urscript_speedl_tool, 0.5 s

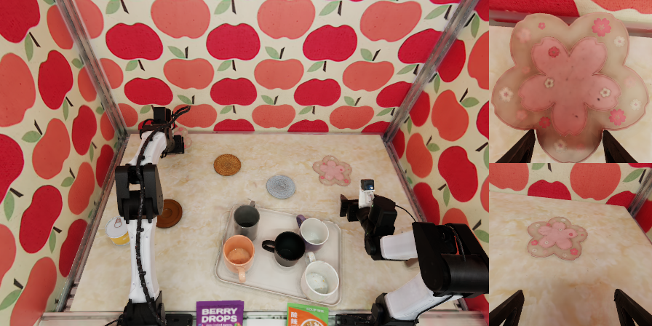R 396 807 511, 3 39 92, 99 -11 2, 92. L -266 821 727, -6 86 51, 99 1 11, 66. Camera 879, 2 78 63, 100 -2 0

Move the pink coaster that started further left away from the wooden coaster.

speedl(in_tool([0.000, 0.000, 0.000, 0.00, 0.00, 0.00]), a=5) # right
rq_move(0) # right
speedl(in_tool([-0.009, 0.000, 0.019, 0.01, -0.01, 0.00]), a=5) # left
rq_move(109) # left
